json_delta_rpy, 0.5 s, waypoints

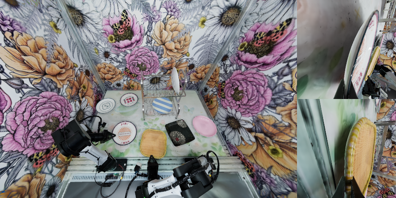R 38 31 32, 88 4 -48, 48 -6 88, 10. L 187 330 45, 25 -78 -58, 15 -56 82, 6. Camera -65 57 796, 65 -1 -76, -1 -100 0

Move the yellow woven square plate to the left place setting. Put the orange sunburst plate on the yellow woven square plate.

{"right": {"position": {"x": 0.1, "y": 3.1, "z": 61.0}, "rotation": {"roll": 0.9, "pitch": -3.5, "yaw": 1.9}, "grip": 0.00}, "left": {"position": {"x": -3.8, "y": -6.6, "z": 44.1}, "rotation": {"roll": -4.1, "pitch": 1.1, "yaw": 0.4}, "grip": 0.00}}
